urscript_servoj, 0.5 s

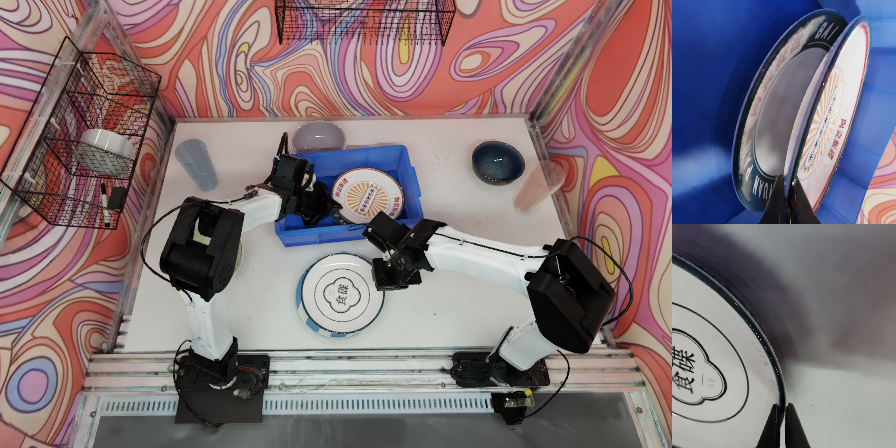R joints 49 94 58 -46 -6 42, 184 -61 50, 0 18 -98, 13 -98 -18, 3. L joints -21 111 65 -7 34 -56, 392 49 56, 26 -70 -67, 29 -60 74, 5. Camera -113 47 896, 48 1 -88, -1 -100 -1
servoj([0.8626, 1.6392, 1.0095, -0.8096, -0.1101, 0.7329]) # right
rq_move(247) # right
servoj([-0.3721, 1.9427, 1.1340, -0.1226, 0.5869, -0.9849]) # left
rq_move(242) # left

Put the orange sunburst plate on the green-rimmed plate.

servoj([0.8613, 1.6392, 1.0147, -0.8151, -0.1122, 0.7321]) # right
rq_move(248) # right
servoj([-0.3834, 1.9421, 1.0991, -0.0768, 0.5335, -1.0109]) # left
rq_move(255) # left
